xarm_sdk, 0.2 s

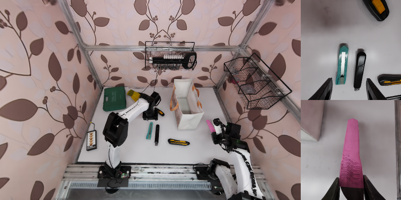R 211 -351 100, 58 -7 -81, 13 -98 17, 33. L 322 72 104, 4 -13 -99, -5 -99 13, 53. Camera -127 76 891, 62 1 -78, 1 -100 -1
right.set_servo_cartesian([210.7, -351.0, 100.3, 167.9, -33.7, 14.6])
right.set_gripper_position(303)
left.set_servo_cartesian([321.5, 72.1, 103.6, 172.5, -2.5, -2.7])
left.set_gripper_position(485)

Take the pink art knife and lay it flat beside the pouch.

right.set_servo_cartesian([251.3, -352.4, 92.5, 172.0, -41.2, 13.5])
right.set_gripper_position(0)
left.set_servo_cartesian([319.6, 74.5, 96.9, 176.6, -1.1, -6.1])
left.set_gripper_position(498)
